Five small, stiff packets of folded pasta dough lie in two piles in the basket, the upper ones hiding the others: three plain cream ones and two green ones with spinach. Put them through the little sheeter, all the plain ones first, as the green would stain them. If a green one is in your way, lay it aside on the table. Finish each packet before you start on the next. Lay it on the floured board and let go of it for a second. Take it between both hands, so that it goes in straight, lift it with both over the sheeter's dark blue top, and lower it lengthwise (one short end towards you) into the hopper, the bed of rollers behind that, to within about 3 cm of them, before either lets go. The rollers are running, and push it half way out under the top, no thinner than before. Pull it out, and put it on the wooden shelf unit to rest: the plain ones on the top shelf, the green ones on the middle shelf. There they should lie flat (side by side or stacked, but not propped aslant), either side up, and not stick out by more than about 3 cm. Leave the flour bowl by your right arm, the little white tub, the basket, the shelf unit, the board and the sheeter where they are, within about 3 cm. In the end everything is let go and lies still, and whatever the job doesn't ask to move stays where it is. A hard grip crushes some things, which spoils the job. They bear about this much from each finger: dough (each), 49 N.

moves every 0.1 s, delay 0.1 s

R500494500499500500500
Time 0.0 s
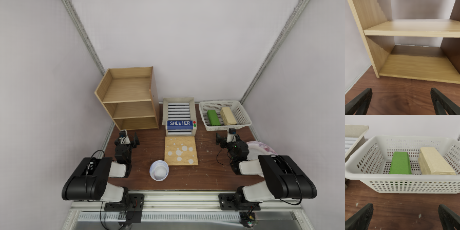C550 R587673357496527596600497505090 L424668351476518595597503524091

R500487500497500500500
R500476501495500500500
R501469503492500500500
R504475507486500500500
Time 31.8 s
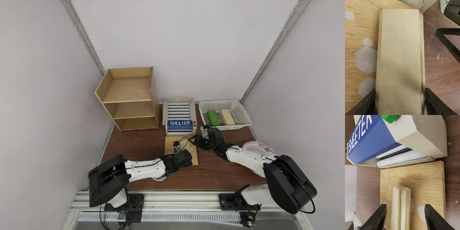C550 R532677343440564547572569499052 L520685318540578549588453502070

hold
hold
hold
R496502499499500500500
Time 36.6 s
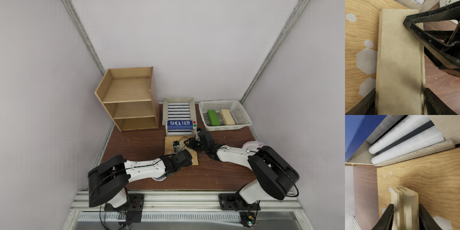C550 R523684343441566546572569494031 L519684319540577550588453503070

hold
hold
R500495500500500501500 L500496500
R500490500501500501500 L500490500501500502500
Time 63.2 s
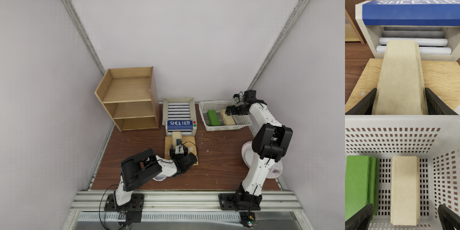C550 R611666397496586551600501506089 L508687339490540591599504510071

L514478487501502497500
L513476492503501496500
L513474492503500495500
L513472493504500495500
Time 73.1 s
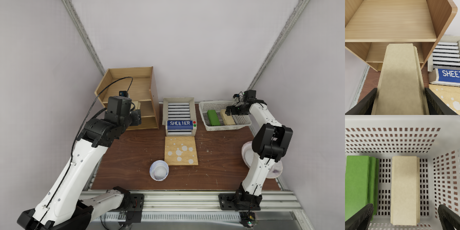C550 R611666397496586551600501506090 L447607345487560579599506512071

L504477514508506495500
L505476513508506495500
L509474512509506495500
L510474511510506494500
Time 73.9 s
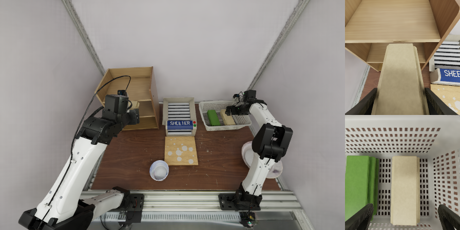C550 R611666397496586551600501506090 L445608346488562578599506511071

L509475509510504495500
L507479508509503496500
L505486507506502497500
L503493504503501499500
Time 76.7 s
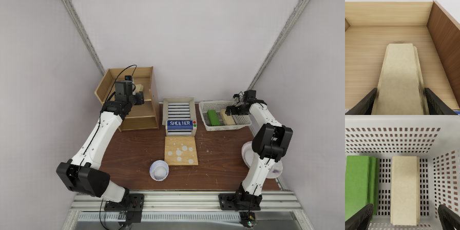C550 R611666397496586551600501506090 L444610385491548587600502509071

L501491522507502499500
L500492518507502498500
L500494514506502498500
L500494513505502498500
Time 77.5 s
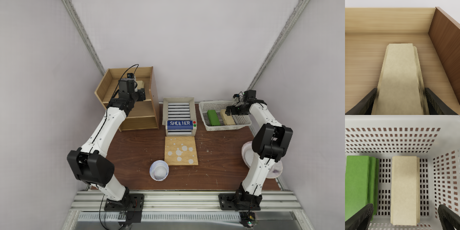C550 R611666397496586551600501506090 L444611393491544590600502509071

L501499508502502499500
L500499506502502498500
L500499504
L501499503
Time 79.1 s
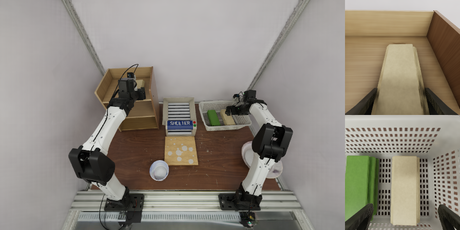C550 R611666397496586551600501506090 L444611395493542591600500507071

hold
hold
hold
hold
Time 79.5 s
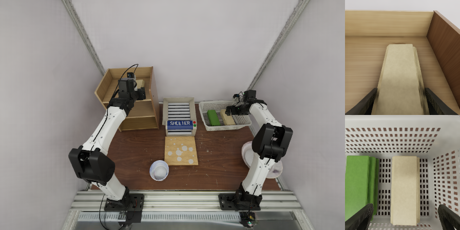C550 R611666397496586551600501506090 L444611395493542591600500507071

hold
hold
hold
hold
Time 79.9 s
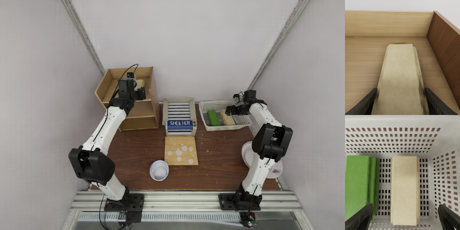C550 R611666397496586551600501506090 L444611395493542591600500507071

hold
hold
hold
hold
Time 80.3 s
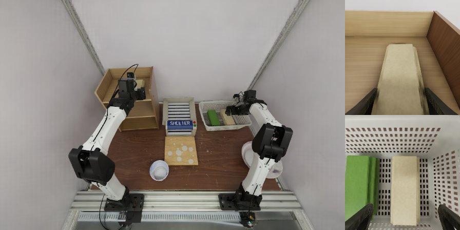C550 R611666397496586551600501506090 L444611395493542591600500507071

hold
hold
hold
hold
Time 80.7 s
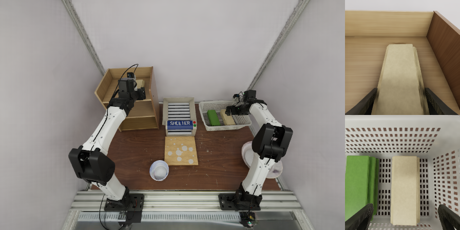C550 R611666397496586551600501506090 L444611395493542591600500507071

hold
hold
hold
hold
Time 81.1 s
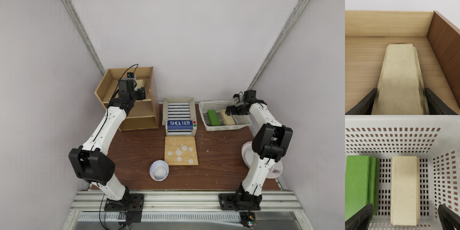C550 R611666397496586551600501506090 L444611395493542591600500507071

hold
hold
hold
hold
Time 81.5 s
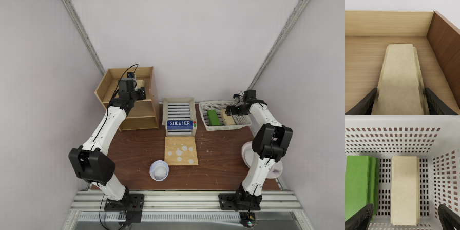C550 R611666397496586551600501506090 L444611395493542591600500507071

hold
hold
hold
hold
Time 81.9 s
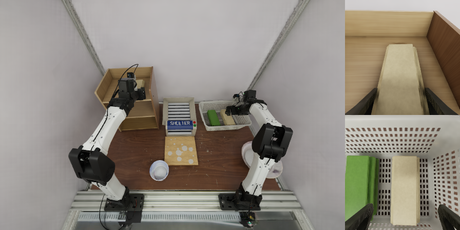C550 R611666397496586551600501506090 L444611395493542591600500507071

hold
hold
hold
L500500500500500500518
L500500500500500500518
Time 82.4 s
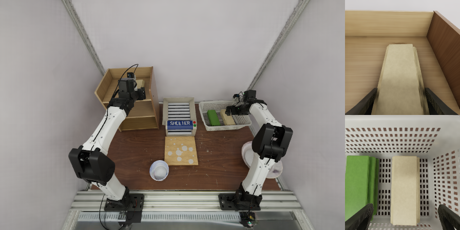C550 R611666397496586551600501506090 L444610396493540592600500507076

L500504498498500501512
L500517495492500501500
L500524495490500501500
L500525495489501501500
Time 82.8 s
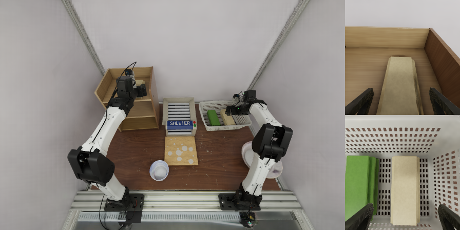C550 R611666397496586551600501506090 L444605397493533594600498508087

R500505502 L500523495490501501500
R500509504 L501521496491501501500
R501518507 L501516494493501501500
R501526510 L501511491495501500500
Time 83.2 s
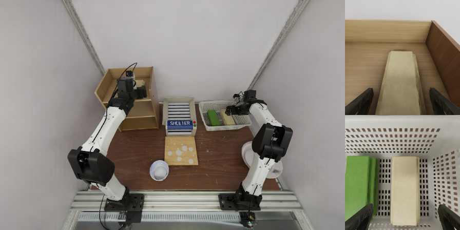C550 R611666398497586552600500506090 L444608395493539592600500508087

R501539513 L502505485497501500500
R501546514 L503501478
R501546512 L504496468
R501542510 L505492463
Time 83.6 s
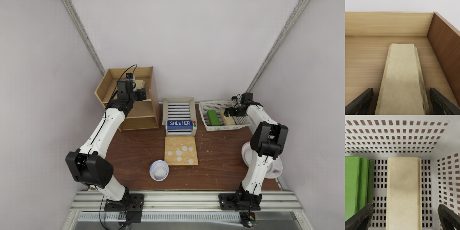C550 R612677401496587550600501506090 L443609390493541591600500508087

R501533508 L505492462
R500526507 L505494464
R500517506 L503499471
R500512504 L502503477
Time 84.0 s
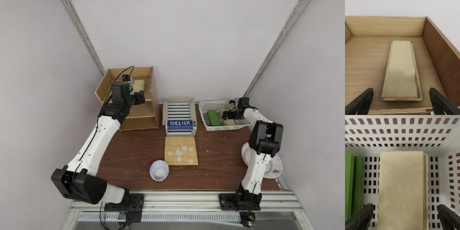C550 R612685402496586550600501506090 L445604379494539592600500507087

R500509503501501500494 L500507486497499500500
R499509502500501500494 L500509493497499500500
R499509500499501500489 L500510496
R499508500499501500489 L500509497
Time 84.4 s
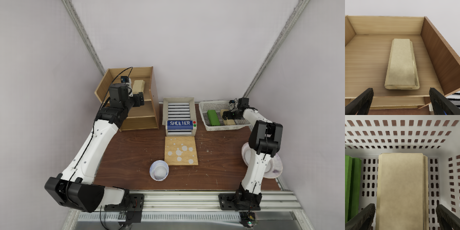C550 R612685403497586552600500506083 L445604376494539592600500507087

R499508500499501500489 L501508498
R499508499499501500489 L501506498
R501506499499501500489 L501505498
R501504499499501500489 L500503498
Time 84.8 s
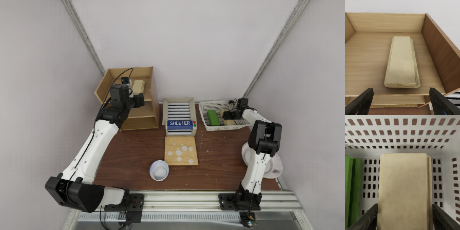C550 R611686403496585552600501506070 L445606376493541591600500508087

R501504499499501500494
R501504499499501500494
R501497500499501500494
R501490502499501500504
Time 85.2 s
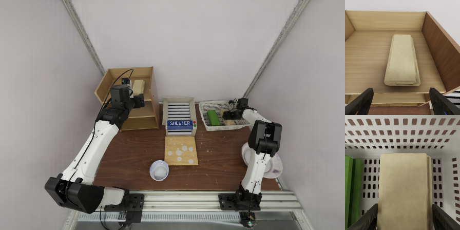C550 R611686403496585552600501506070 L445606375493541591600500508087

R501479503
R501468503
R501455502
R501446501
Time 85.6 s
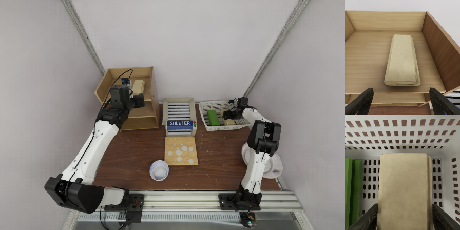C550 R612685403496588548600502504070 L445606375493541591600500508087

R500443503504499499500
R500438507507498499500
R500437510510498499500
R500436512511498499500
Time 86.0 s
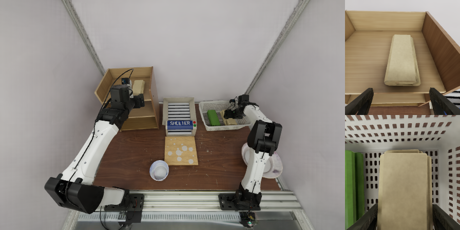C550 R612681400497591542600502503070 L445606375493541591600500508087

R500438512511498499500
R500442512512498499500
R500444512512498499500
R500447511512498499500
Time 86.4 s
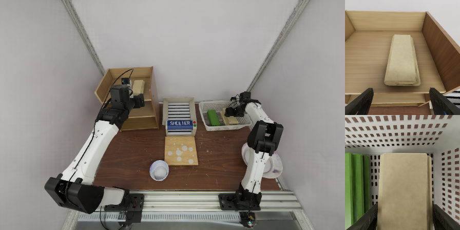C550 R612677400497591541600502503070 L445606375493541591600500508087

R500444512512498499500
R500441514513498498500
R501440514514498498500
R500445514513498499500
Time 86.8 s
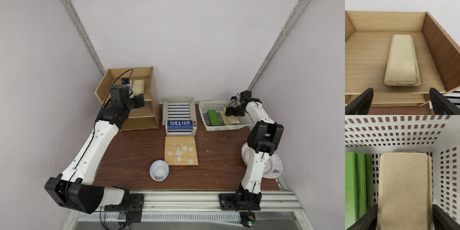C550 R612673400497591541600502503070 L445606375493541591600500508087

R500450512512498499500
R500452512512498499500
R500454513513498499500
R500455513513498499500
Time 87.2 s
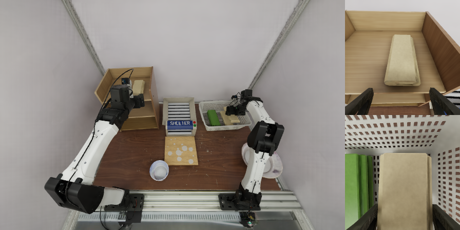C550 R612672400497591541600502503070 L445606375493541591600500508087

R500455513513498499500
R500456512512498499500
R499460511511498499500
R498468507509498499500
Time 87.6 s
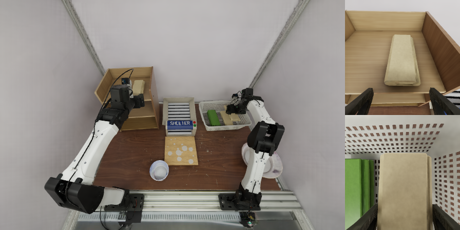C550 R612667402497589545600501503070 L445606375493541591600500508087

R498477502506498500500
R499486501504499500500
R499494502
R500502502
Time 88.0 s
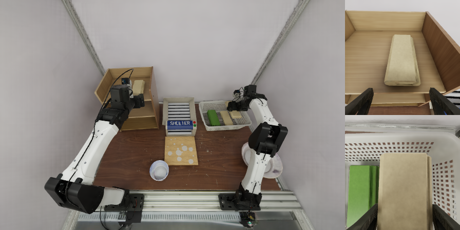C550 R612660402497586550600501505070 L445606375493541591600500508087

R501505502
R501505501
R500505501
R500505501
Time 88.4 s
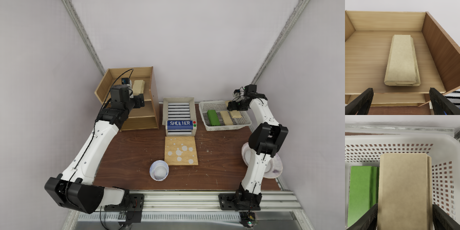C550 R612660403497586551600501505070 L445606375493541591600500508087

R500505500
R500506499
R501506499
R500506499
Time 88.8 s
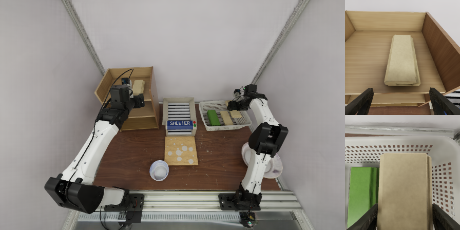C550 R612660403497586551600501505070 L445606375493541591600500508087

R500505499
R500505499
R501504499
R501504499
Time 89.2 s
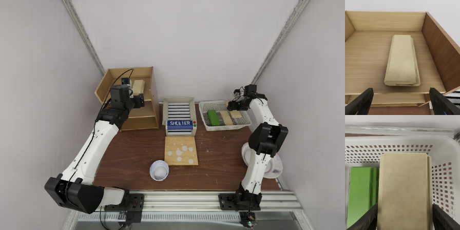C550 R612660403497586551600501505070 L445606375493541591600500508087

R500504499
R500504499
R500504499
R500503499
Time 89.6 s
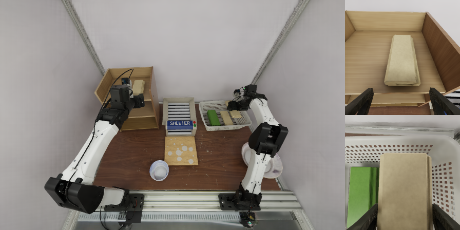C550 R612660403497586551600501505070 L445606375493541591600500508087

R500503500
R499497499
R498490498
R493483493
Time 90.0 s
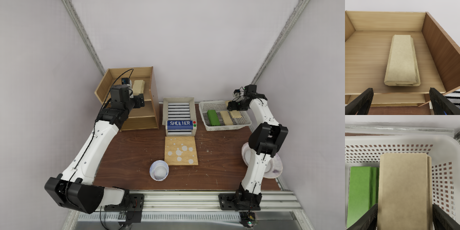C550 R612660403497586550600501505070 L445606375493541591600500508087

R488476490
R478477483500501500500
R469475475
R463473468
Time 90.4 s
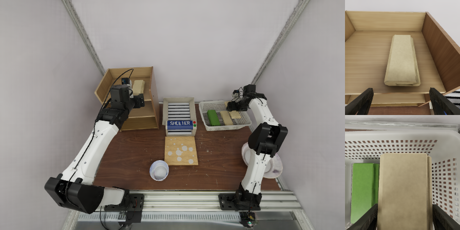C550 R607661399496589546600502505070 L445606375493541591600500508087

R462471469504502499500
R465470474507504498500
R469474477507505498500
R470479477507505499500
